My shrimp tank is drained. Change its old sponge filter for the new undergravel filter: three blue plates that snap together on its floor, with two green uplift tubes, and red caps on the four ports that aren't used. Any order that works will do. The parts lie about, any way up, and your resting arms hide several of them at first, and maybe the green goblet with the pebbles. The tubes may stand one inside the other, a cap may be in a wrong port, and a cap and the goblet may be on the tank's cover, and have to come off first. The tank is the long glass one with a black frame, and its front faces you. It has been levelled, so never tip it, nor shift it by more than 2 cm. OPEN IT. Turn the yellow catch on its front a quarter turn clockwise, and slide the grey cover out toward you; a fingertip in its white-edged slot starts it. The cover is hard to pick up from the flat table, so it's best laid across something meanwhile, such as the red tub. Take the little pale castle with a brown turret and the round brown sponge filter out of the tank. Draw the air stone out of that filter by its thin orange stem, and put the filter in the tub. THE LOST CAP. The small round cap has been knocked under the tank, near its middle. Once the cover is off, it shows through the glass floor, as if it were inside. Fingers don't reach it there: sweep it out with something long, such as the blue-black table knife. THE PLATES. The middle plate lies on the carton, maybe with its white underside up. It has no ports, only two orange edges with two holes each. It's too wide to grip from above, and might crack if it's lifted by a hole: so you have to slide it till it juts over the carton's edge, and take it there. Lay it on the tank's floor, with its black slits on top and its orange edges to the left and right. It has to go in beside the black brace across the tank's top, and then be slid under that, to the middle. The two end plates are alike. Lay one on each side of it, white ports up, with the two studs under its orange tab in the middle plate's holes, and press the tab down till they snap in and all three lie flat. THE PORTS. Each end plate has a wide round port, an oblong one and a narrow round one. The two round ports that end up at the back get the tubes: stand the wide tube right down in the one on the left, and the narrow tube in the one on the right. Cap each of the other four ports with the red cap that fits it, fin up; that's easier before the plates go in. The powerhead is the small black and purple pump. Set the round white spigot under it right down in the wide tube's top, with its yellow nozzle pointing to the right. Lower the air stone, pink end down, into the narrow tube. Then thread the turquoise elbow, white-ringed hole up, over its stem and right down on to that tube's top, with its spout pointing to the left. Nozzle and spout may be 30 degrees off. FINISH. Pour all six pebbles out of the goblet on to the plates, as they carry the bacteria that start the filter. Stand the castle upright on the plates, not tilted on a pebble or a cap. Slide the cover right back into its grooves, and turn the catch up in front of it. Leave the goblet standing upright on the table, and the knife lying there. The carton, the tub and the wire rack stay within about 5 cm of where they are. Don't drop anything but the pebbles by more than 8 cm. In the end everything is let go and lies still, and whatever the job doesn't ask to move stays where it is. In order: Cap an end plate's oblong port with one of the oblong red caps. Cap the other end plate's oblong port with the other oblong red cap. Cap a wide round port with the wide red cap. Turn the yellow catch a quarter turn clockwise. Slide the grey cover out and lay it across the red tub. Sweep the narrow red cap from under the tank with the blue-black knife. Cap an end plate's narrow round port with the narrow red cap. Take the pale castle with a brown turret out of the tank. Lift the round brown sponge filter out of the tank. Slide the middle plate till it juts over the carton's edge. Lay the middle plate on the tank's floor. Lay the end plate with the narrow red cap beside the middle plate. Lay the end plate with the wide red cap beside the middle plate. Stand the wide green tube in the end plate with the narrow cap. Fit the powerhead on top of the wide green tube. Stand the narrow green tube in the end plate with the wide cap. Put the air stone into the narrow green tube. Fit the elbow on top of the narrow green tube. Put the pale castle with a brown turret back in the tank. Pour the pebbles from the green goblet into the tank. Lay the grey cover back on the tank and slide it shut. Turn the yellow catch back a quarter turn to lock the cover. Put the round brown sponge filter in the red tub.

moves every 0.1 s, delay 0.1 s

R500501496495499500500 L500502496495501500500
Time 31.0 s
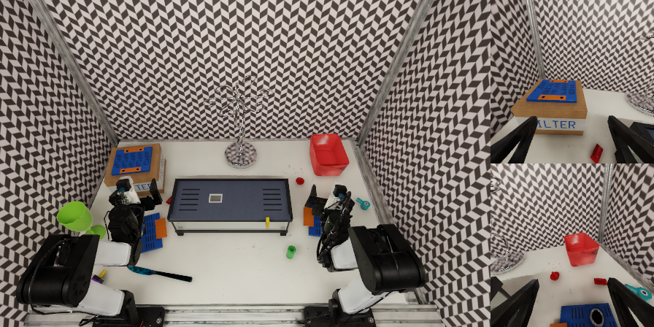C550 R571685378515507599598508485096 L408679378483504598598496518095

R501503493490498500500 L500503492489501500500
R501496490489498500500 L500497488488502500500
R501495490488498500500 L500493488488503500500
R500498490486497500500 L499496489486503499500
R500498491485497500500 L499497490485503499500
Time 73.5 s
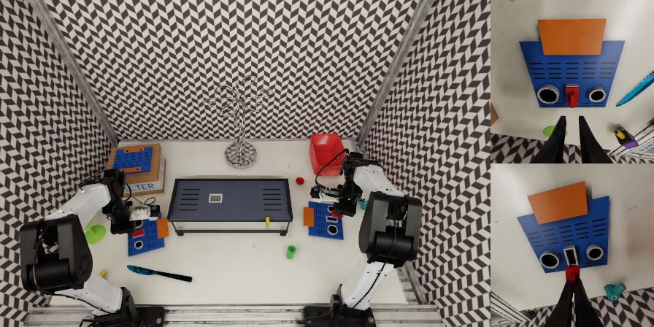C550 R581707364500600498529502596005 L401708349495600500530501405016

R497512501503488499500
R498505504504492499500
R499499506504494499500
R498498505503496499500
R498497502502496500500
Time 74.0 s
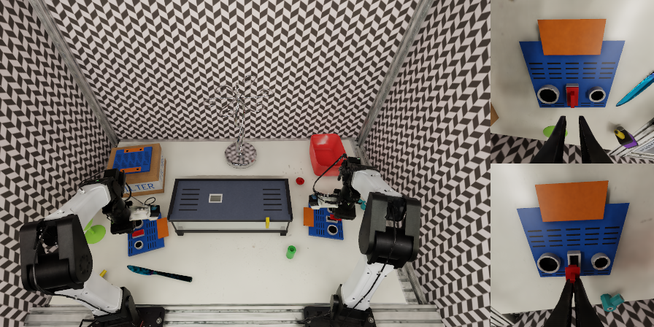C550 R581711364500600499518501598005 L401708349495600500530501405016

R498497501501497500500
R498497501
R498497500
R499498500
R500498500
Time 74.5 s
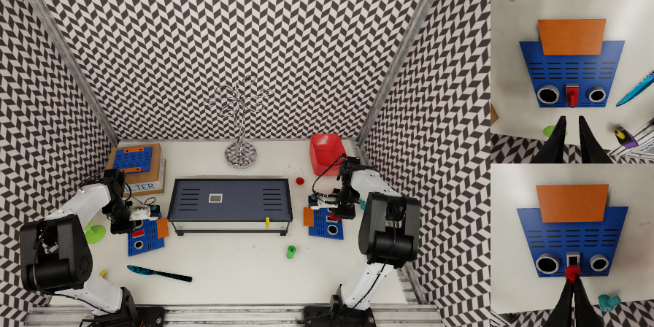C550 R580711364500600500515500599005 L401708349495600500530501405016

R500498500
R500498500
R500498500
hold
hold
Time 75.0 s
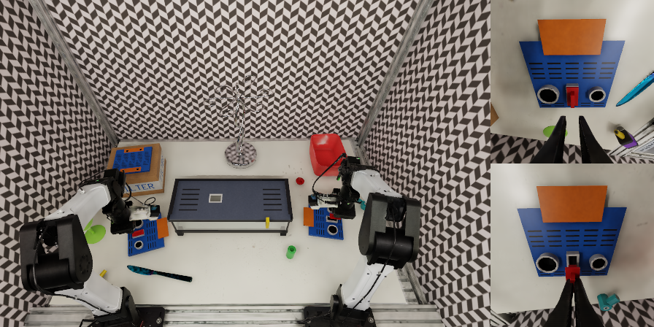C550 R580711364500600500515500599005 L401708349495600500530501405016

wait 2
R500501500499501496500
R501501500498501492500
R500502500497501489500
R501503500497502488500
R501503500497502488500
R501504500496502488500
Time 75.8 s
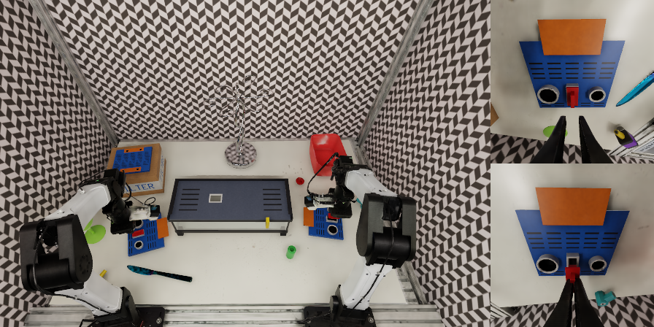C550 R579710365509600500513499599005 L401708349495600500530501405016

R502505500497502491500
R504505500497503494500
R505506500497503496500
R505506500497503497500
R504506500497502498500
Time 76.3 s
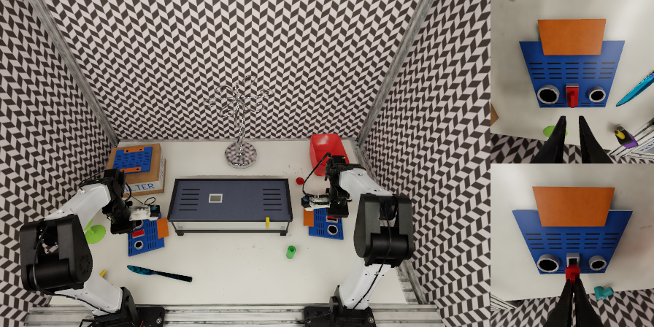C550 R578710365516599499514499599005 L401708349495600500530501405016

R503505501498502499500
R502504501
R502501502
R502499503
R501499502
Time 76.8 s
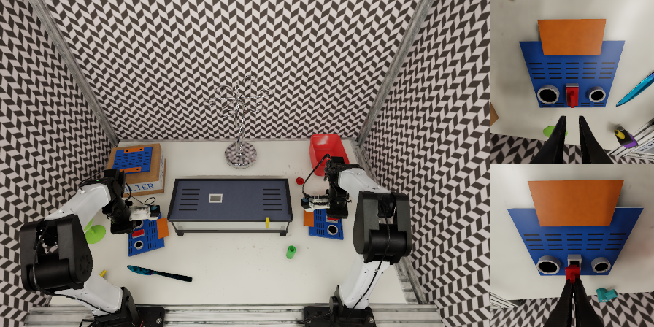C550 R579712364517598496515501599005 L401708349495600500530501405016

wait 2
R500503499
R500505500
R500506500
R500507499
R500506500
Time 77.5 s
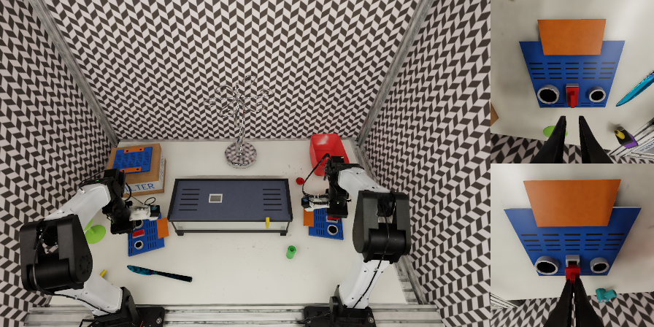C550 R579712365517598496515501599005 L401708349495600500530501405016

R500505499
R498505499
R497505498
R496505498
R495505498
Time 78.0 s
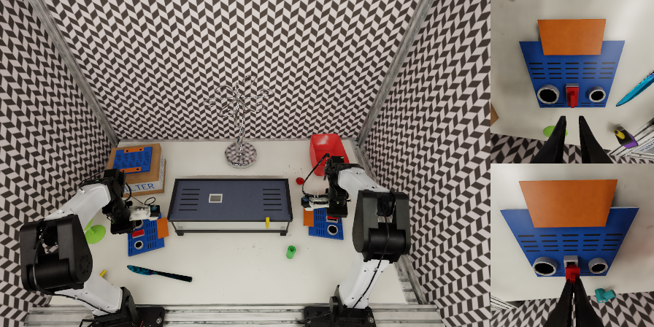C550 R579712365517598497515500599005 L401708349495600500530501405016

R494505498
R493505498
R494505498
R495505498
R496505498
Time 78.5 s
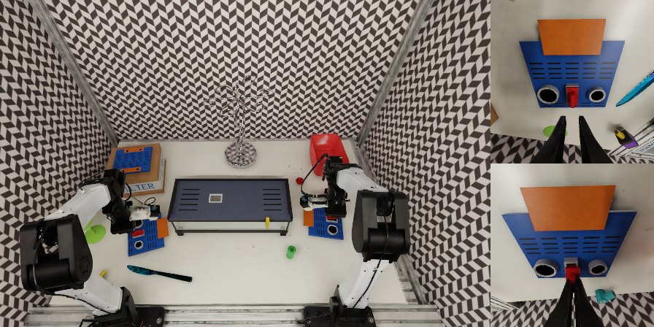C550 R578712365517598497516500599005 L401708349495600500530501405016

R496504498
R496504498
R497504498
R497504498
R498503498
R499503498
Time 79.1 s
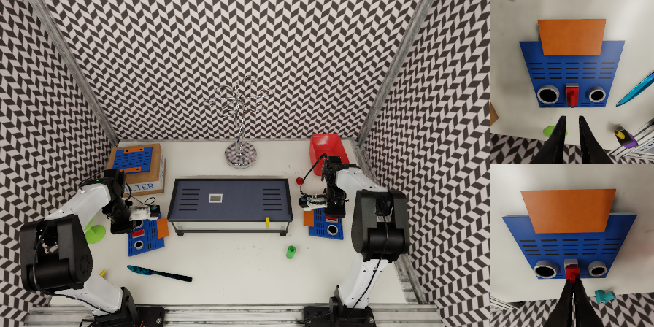C550 R578713366518598497516500599005 L401708349495600500530501405016

R499503498
R499503498
R499504498500499505500
R498505499501499510500
R499506499501499513500
R499507499502499515500
R500508499502499513500
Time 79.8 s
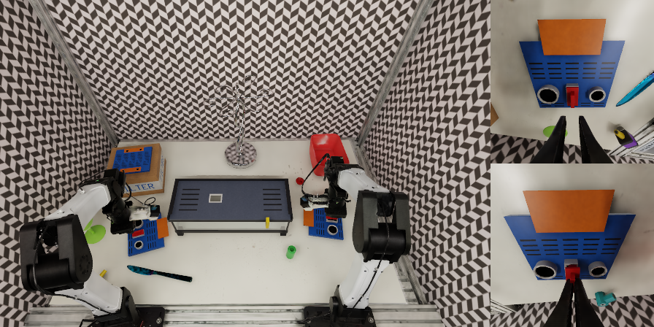C550 R578713365513599498515500599005 L401708349495600500530501405016

R502510498501498510500
R503511498500498507500
R503513497499499504500
R502515496499499503500
R502514496
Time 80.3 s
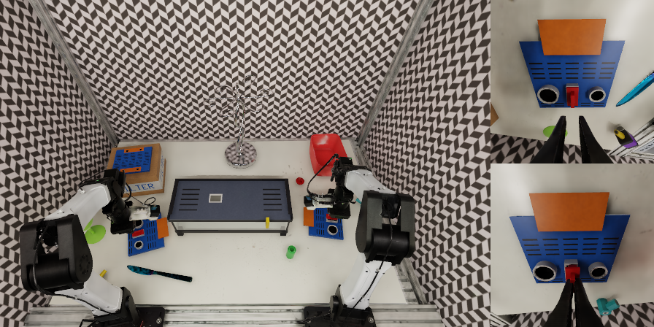C550 R578713365504600499515500599005 L401708349495600500530501405016

R502514496
R502514496
R502514496
R502514496
R502514496
R502514496
R502514496
R501508496
R500502497498500501500
R501497496
R503492497
R503492497
R502492497
R502492498
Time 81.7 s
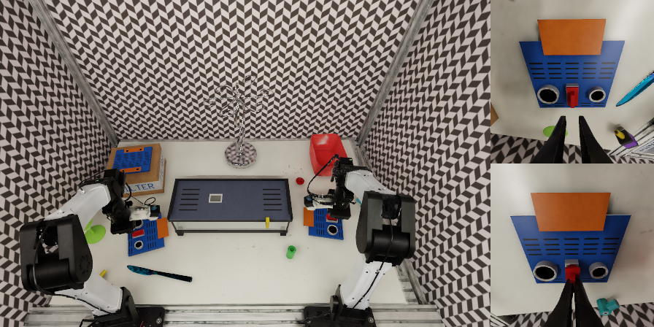C550 R578713365504600499515500599005 L401708349495600500530501405016

R503492500
R503492502
R503493503
R502494503
R501496502
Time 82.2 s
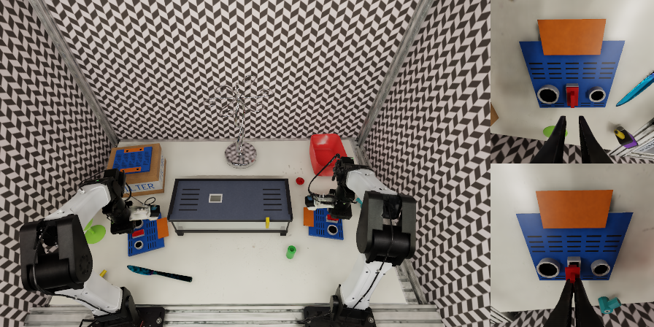C550 R579712364503600498515502599005 L401708349495600500530501405016

R499498501
R499498501
R499498501
R499498501
R499498501
R499498501
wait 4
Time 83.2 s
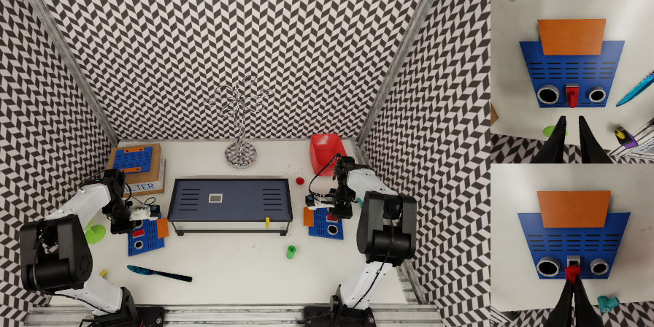C550 R579711364503600498514501599005 L401708349495600500530501405016

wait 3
R502501500499501496500
R504501500498501492500
R505501500498501489500
R505501500498501487500
R503502500497501487500
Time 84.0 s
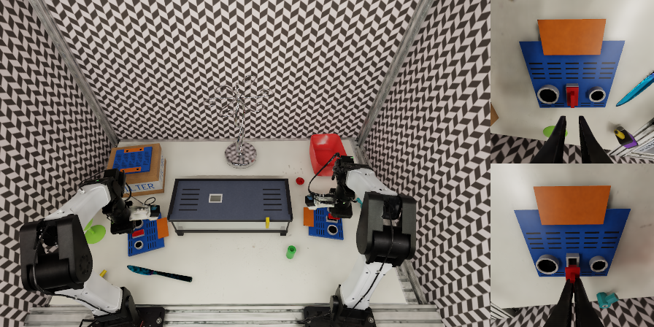C550 R579711365507600498515501599005 L401708349495600500530501405016

R504503500497501487500
R504503499497501490500
R505504498497502492500
R505505498497502494500
R504506498497501496500
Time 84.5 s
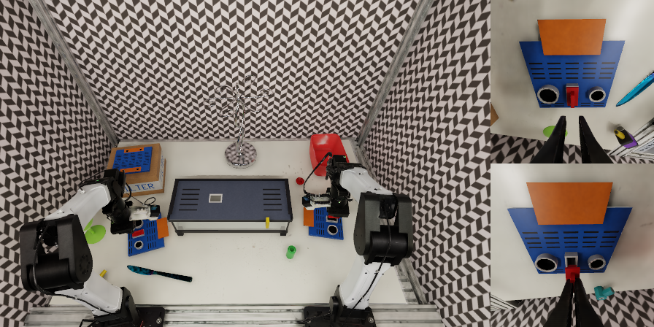C550 R579710365516599498515499599005 L401708349495600500530501405016

R502506498497501497500
R502506498497500497500
R501506498497500497500
R501505498
R500502499
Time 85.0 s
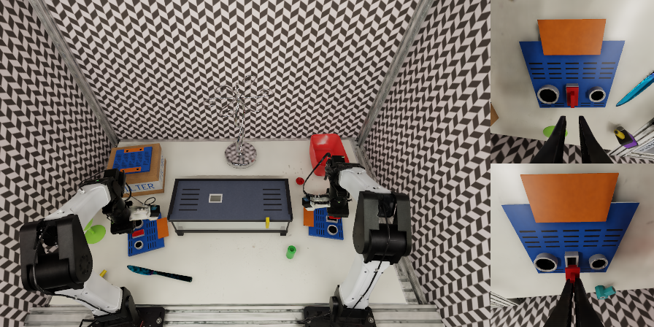C550 R580711365519598496515501599005 L401708349495600500530501405016

hold
hold
R500502500
R500505500
R500506500
R500507500
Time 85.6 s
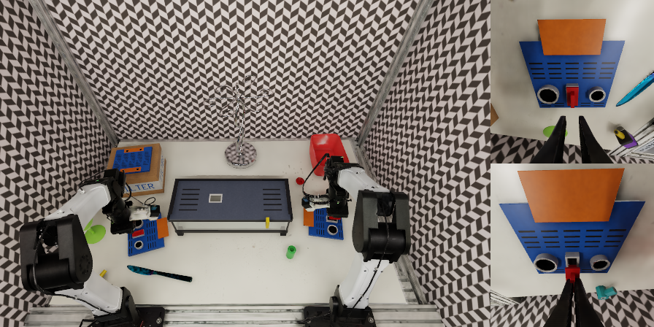C550 R580712365520598495516502599005 L401708349495600500530501405016

R500506500
R500505500
R499505499
R499505498
R500505498
R500505498
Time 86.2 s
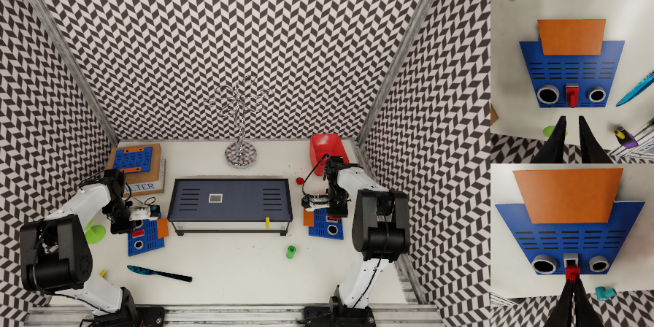C550 R580712365520598496516501599005 L401708349495600500530501405016

R500504498
R500503498
R500503499
hold
hold
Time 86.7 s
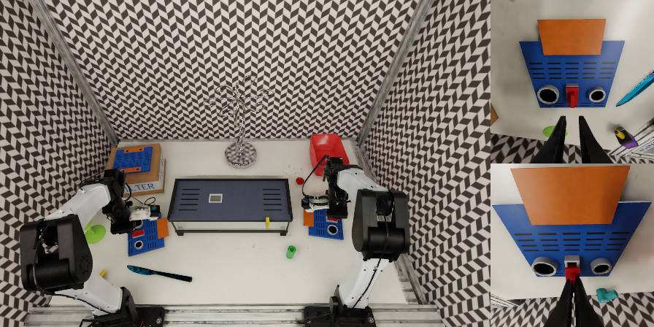C550 R580714365520598496516501599005 L401708349495600500530501405016

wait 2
R498500500
R497500500
R496500500
R495500500
R494500500
R494500501
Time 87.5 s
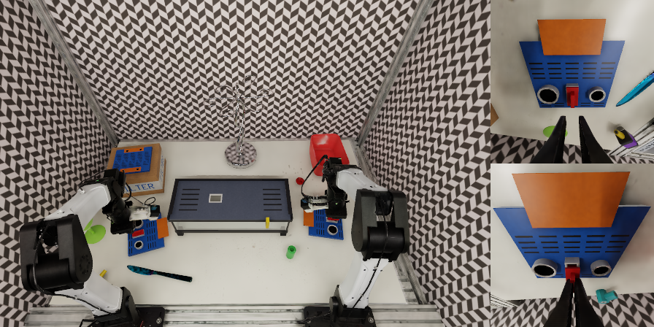C550 R579714365520598496515501599005 L401708349495600500530501405016

R496500500
R498500500
hold
hold
hold
hold
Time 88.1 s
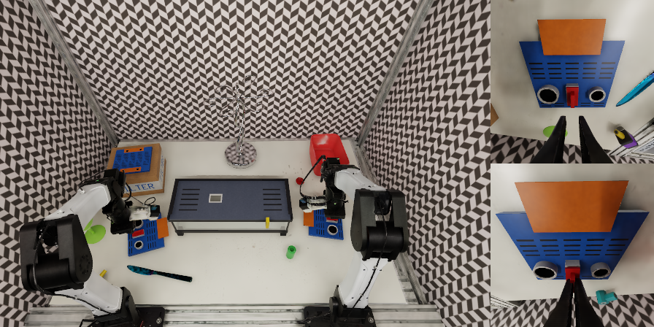C550 R578714365520598496515501599005 L401708349495600500530501405016

hold
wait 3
R499500501501499505500
R498500501502499510500
R499501501502499513500
R500502501503499515500
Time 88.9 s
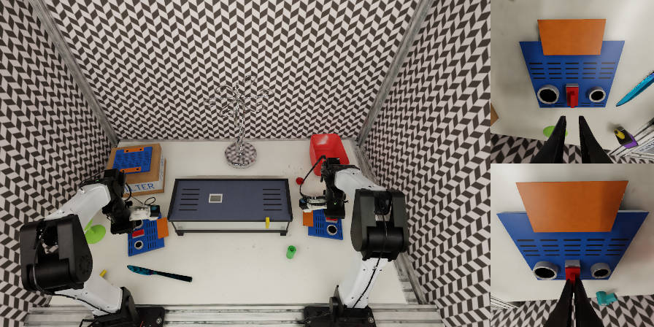C550 R578714365518598496515502599005 L401708349495600500530501405016

R502503501503499512500
R503505501503498509500
R504506501503498506500
R504506500502499504500
R504507499502499503500
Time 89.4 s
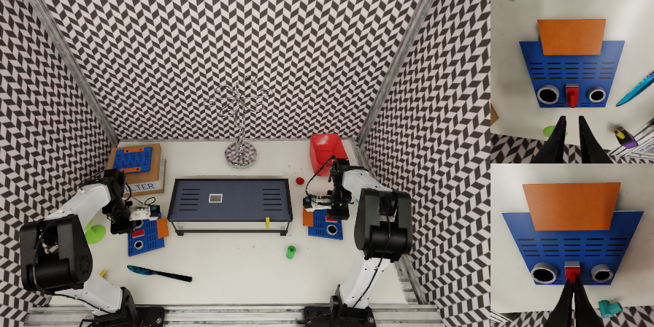C550 R578715365507600497515502599005 L401708349495600500530501405016

R504507499
R504507499
R504507499
R504507499
R504507499
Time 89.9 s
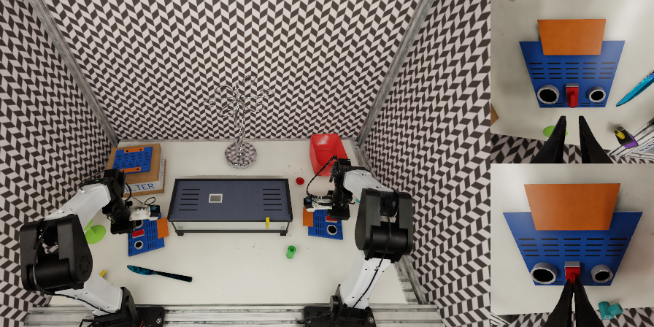C550 R578715365505600497515502599005 L401708349495600500530501405016

R504507498
R504507499
R504507499
R504507498501500500514
R503507498501500501511
R503506499501500501507
R504503500
R503503500
R503503499
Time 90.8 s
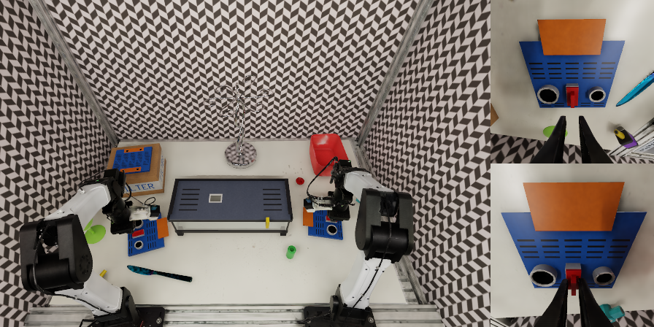C550 R579716365504600498514502599016 L401708349495600500530501405016

R503492497499501499500
R502480496
R500474503501505500511
R497468509502508501511
R488468528507517503507
R479472541510524506500
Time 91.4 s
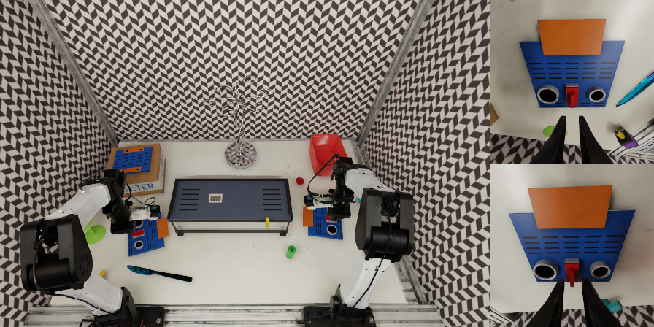C550 R579712366504600498518502598026 L401708349495600500530501405016

R468477555511531511500
R458484563510535515500
R455485567508538518500
R454484568508539520500
R459484562507534519500
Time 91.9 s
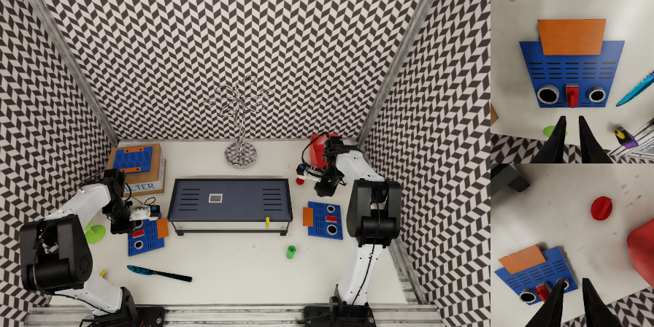C550 R568706389494599512552493585027 L401708349495600500530501405016

R463486555506529518500
R471500536503520513500
R478512522501512509500
R485511510500506505500
R489504509502503504500
